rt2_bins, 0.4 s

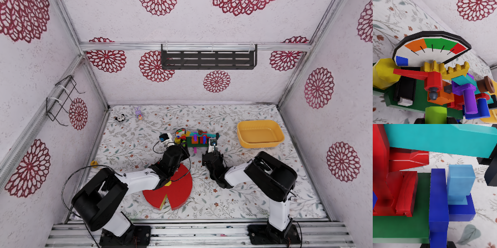R 384 -72 46, 92 2 -40, 2 -100 0, 12. L 356 67 136, 87 -33 -36, 1 -72 70, 18. Camera -129 61 885, 64 -1 -77, -1 -100 0

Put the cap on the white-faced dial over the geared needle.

0 128 128 128 128 128 128 255 131 128 127 128 130 125 245
